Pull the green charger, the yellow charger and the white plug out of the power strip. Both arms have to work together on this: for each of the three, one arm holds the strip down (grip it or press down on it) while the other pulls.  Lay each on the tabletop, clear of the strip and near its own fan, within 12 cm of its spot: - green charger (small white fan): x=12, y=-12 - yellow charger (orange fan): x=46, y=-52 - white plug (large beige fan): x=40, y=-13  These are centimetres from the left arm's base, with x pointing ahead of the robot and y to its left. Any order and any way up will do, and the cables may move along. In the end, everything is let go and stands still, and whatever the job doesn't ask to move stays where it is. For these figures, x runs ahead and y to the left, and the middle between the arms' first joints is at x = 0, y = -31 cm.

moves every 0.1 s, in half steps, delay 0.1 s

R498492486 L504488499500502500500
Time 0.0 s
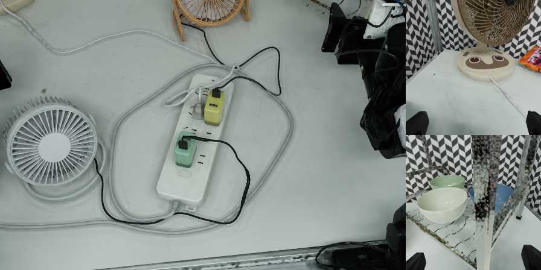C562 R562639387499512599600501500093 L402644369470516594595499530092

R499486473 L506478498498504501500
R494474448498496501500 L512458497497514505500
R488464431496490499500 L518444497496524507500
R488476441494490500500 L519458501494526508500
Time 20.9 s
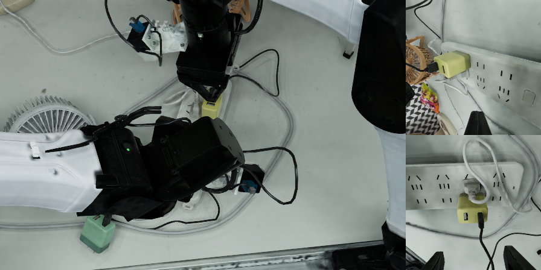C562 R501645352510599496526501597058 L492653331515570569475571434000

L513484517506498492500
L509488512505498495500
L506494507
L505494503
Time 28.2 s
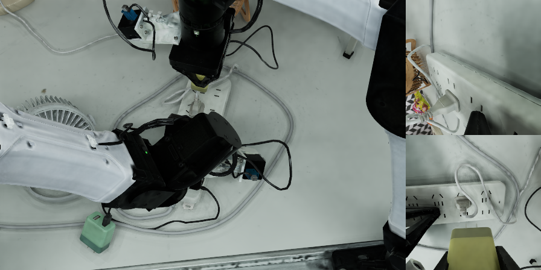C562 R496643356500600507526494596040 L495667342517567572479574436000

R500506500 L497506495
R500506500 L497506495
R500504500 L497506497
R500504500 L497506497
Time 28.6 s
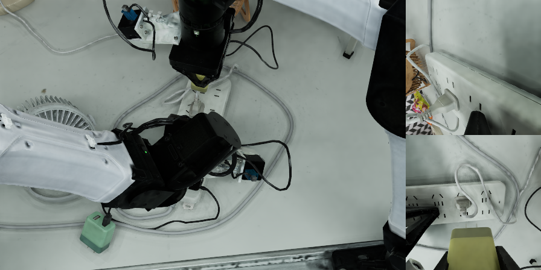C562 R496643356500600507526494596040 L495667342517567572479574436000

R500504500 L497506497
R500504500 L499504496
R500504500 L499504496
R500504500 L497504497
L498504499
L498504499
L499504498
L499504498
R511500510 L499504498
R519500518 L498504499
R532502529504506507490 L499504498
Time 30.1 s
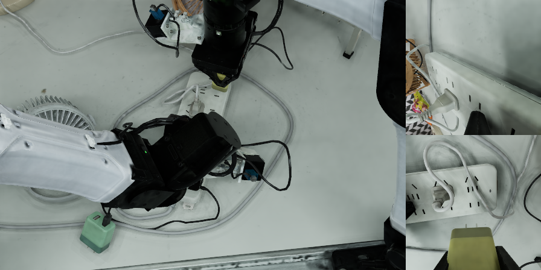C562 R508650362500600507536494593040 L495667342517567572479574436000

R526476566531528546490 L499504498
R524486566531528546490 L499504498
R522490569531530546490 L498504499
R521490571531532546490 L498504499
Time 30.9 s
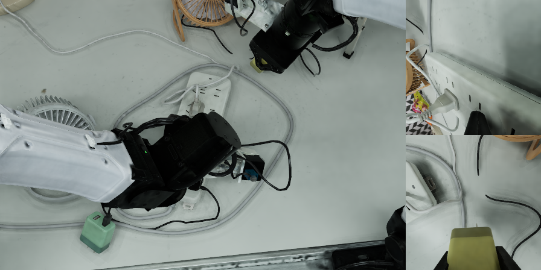C562 R525657376477593529567494574040 L495667342517567572479574436000

R516492574539532545490 L499504498
R509496572539530544490 L499504498
R504492569538526540490 L499504498
R497482565536520534490 L498504499
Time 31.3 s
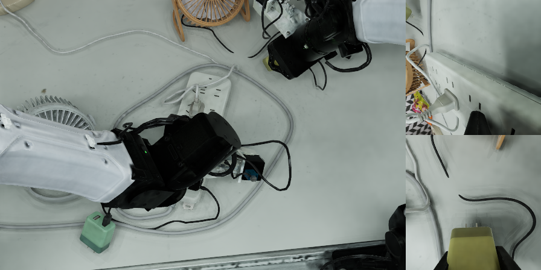C562 R531665381470586541579499561040 L495667342517567572479574436000

R493482560530512527490 L498504499
R493488550524506519490 L499504498
R494494539516502514490 L499504498
R496496532513500511490 L499504498
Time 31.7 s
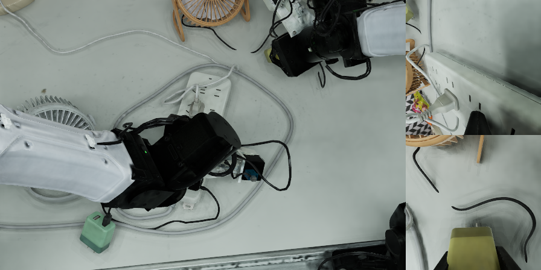C562 R532666386467581549583500557040 L495667342517567572479574436000

R497496528513500511490 L498504499
R498492523513500509490 L498504499
R495494520512498507490 L499504498
R493494519512498507490 L499504498
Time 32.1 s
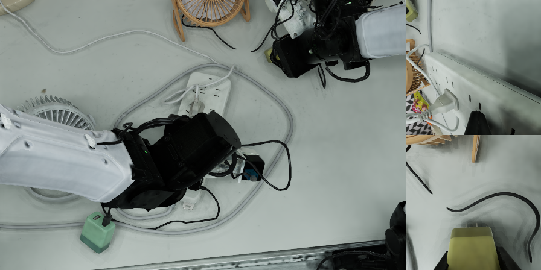C562 R532668387466580550583501556040 L495667342517567572479574436000

R493498519512498507490 L499504498
R495498514510500506520 L498504499
R497496511508500506520 L498504499
R498496507505500505517 L499504498
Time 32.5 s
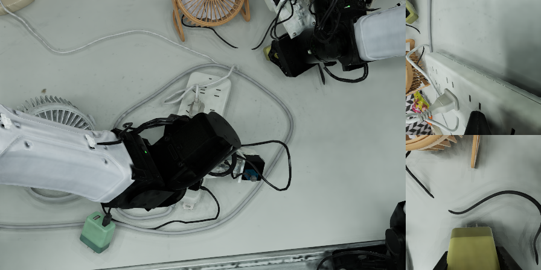C562 R532669388465578551583500556058 L495667342517567572479574436000

R496492509505498505500 L499504498
R495488512507498504500 L499504498
R495488512507498504500 L498504499
R497488511507500504500 L499504498
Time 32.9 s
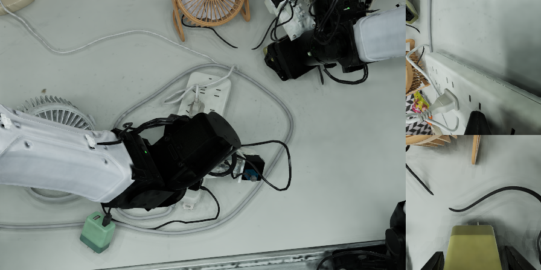C562 R532669388464578551583501556058 L495667342517567572479574436000

R498492509505500505500 L499504498
R499496504 L499504498
hold
L498504499
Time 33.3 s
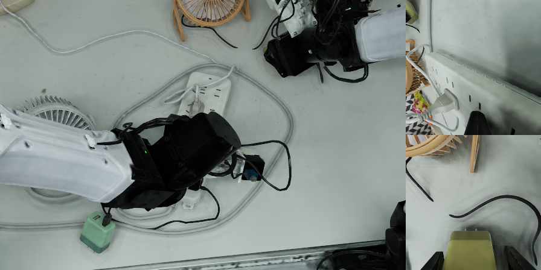C562 R532668389463576553582501557058 L495667342517567572479574436000

L498504499
L499504498
L499504498
L499504498
L498504499
L499504498
L499504498
L499504498
R499486498 L498504499
R500472500 L498504499
R500436500 L499504498
R499396502 L499504498
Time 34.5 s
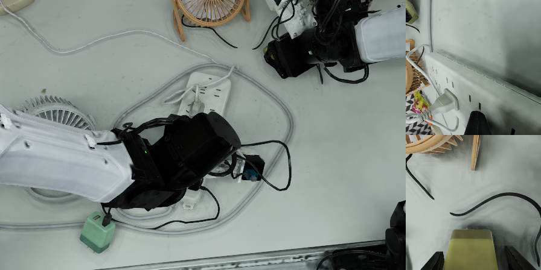C562 R532668388463578551582502557058 L495667342517567572479574436000

R493368506500492494500 L499504498
R492366500494482485500 L498504499
R480402472483472474500 L498504499
R468440442472466466500 L498504499
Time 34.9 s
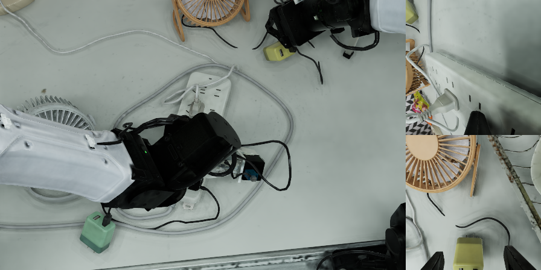C562 R530647393463577552580498560058 L495667342517567572479574436000

R457478416467462461500 L499504498
R451498410466462459500 L499504498
R454514413468464459494 L499504498
R457520416468464457494 L498504499
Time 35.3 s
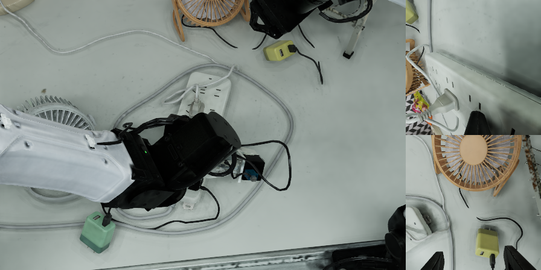C562 R519643383467588535566496575056 L495667342517567572479574436000

R458516420472464458493 L499504498
R457508425474464457500 L499504498
R458506426475464459494 L499504498
R459506426475464459500 L498504499
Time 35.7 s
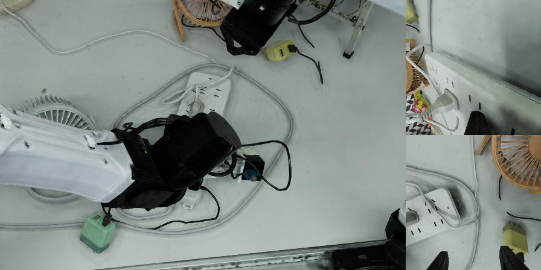C562 R508645372477596518550496586048 L495667342517567572479574436000

R463508425475466459500 L498504499
R470508427477468459500 L498504499
R485506444481474466500 L499504498
R495508450484480471500 L499504498
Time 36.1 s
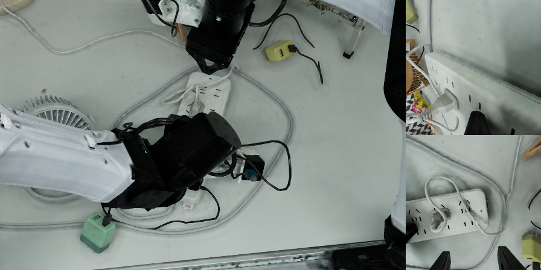C562 R498647364489599506535498594046 L495667342517567572479574436000

R501508456487484476500 L499504498
R498506463490486480500 L498504499
R494504469491486482500 L498504499
R495502472494488485500 L498504499
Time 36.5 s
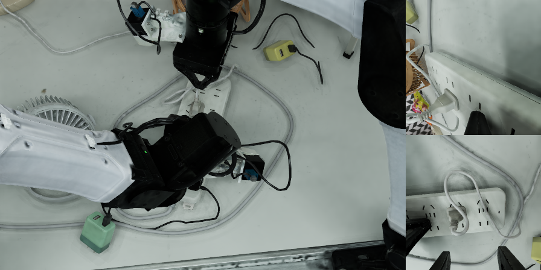C562 R495650359496600501529500596046 L495667342517567572479574436000

R500502475494492487500 L499504498
R502500477497494488500 L499504498
R501502479497496490500 L499504498
R499504480497496490500 L498504499
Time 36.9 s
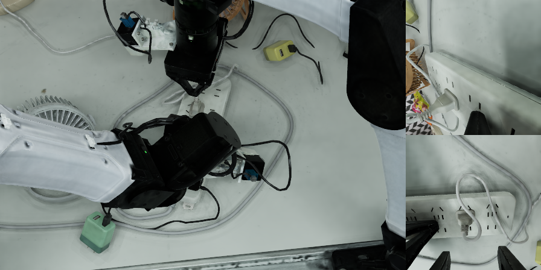C562 R493650357498600500526501596046 L495667342517567572479574436000

R501506481497498490500 L498504499
R504504484497498490500 L498504499
R507502488498500492500 L499504498
R508502492498500492500 L499504498
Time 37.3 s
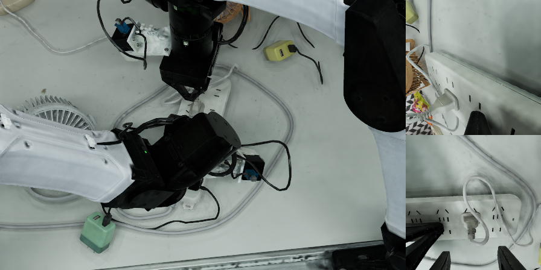C562 R492651356498600499526501597046 L495667342517567572479574436000

R510502491498500492500 L499504498
R508502492498498492500 L499504498
R510502491498498492500 L499504498
R508502492498498492500 L498504499
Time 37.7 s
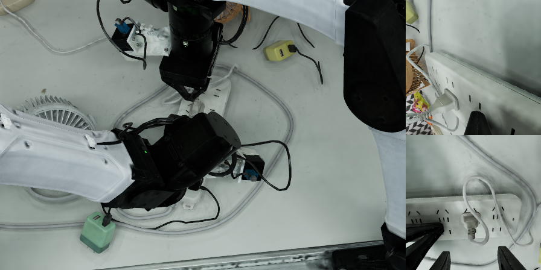C562 R493651355499600500526501597046 L495667342517567572479574436000

R508500492498498494500 L498504499
R505498495 L498504499
R504496499 L499504498
L499504498
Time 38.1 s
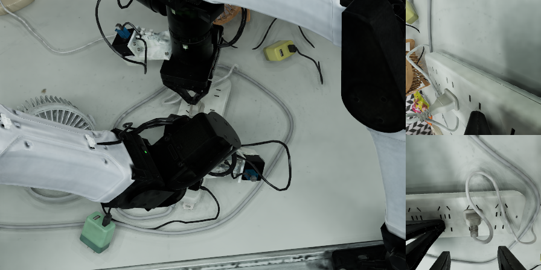C562 R494652354502600498525501597046 L495667342517567572479574436000

R499496502 L499504498
R499496502 L498504499
R497496503 L498504499
L498504499
L499504498
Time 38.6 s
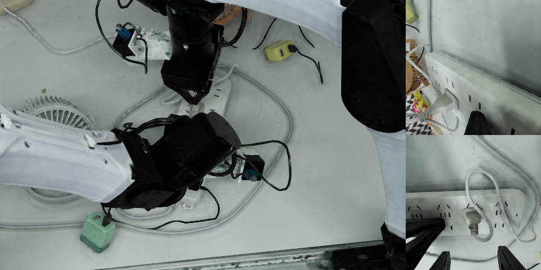C562 R494651354502600499525501597046 L495667342517567572479574436000

L499504498
L499504498
L499504498
R498514501 L494516491495502503500
R498526501500502500500 L488530487491504506500
R496554501 L488530487491504506500
R496584501498504499500 L490530486491504506500
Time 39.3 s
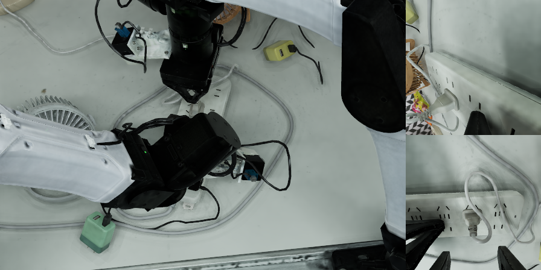C562 R493653355502600499525500597046 L495667342517567572479574436000

R496572501 L490528486490504509500
R493562504 L490528486490504509500
R491548506503502505500 L490528486490504509500
R495534503503502505500 L490528486490504509500
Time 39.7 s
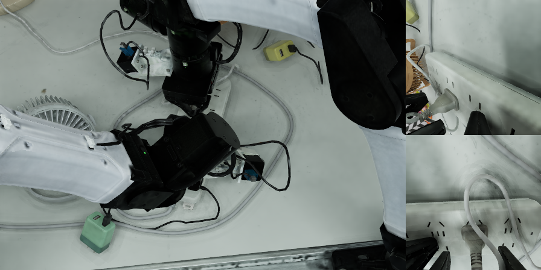C562 R493662355503600498526501597046 L495667342517567572479574436000

R496526501 L490528486490504509500
R497514503 L490528486490504509500
R496510501 L490528486490504509500
R499510498 L490528486490504509500
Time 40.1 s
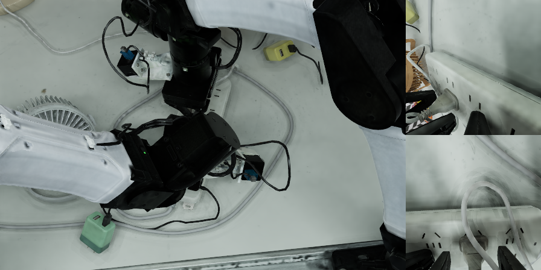C562 R493664355502600499526501597046 L495667342517567572479574436000

R501510498500502500495 L479550475485506512500
R503510497500502500495 L470570465478508518500
R501506498498502501460 L461586455471510522500
R500502500500500500460 L454600446466510528500
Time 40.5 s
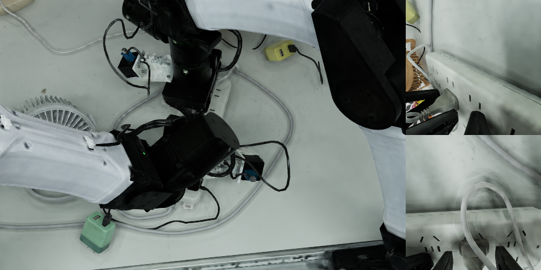C562 R493666355502600499527500596022 L495667342518567572480574436000

R498498501500500500478 L457598447466510528500
R498498499498500501478 L457596447466510528500
R494486502501500504478 L457596447466510528500
R489474505504500507490 L457596447466510528500
R484460510507500511490 L457596447466510528500
R481448513510500514490 L457596447466510528500
R476436517513500517490 L457596447466510528500
R472426520515500519490 L457596447466510528500
R471414522516500523490 L457596447466510528500
R467404525519500526490 L457596447466510528500
R467392525519500526490 L457596447466510528500
R467382525519500526490 L457596447466510528500
R467372523519500526490 L457596447466510528500
